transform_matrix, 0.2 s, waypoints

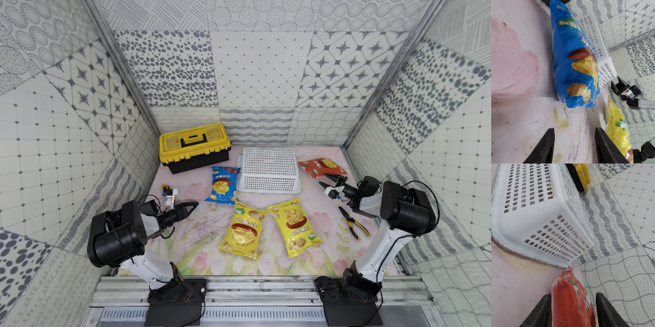R 434 -322 88, 66 74 -12, 40 -20 89, 44. L 312 292 59, 61 -75 -25, -22 -46 86, 43. Camera -41 61 799, 63 0 -78, 0 -100 0
right matrix: -0.639 0.396 0.659 0.434 0.639 -0.205 0.742 -0.322 0.429 0.895 -0.122 0.088; gripper: 0.044
left matrix: 0.758 -0.225 0.612 0.312 0.470 -0.463 -0.751 0.292 0.453 0.857 -0.245 0.059; gripper: 0.043

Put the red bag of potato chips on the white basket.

right matrix: -0.703 0.314 0.638 0.451 0.646 -0.092 0.757 -0.304 0.297 0.945 -0.138 0.074
left matrix: 0.754 -0.230 0.615 0.311 0.468 -0.469 -0.749 0.292 0.461 0.853 -0.246 0.058; gripper: 0.044
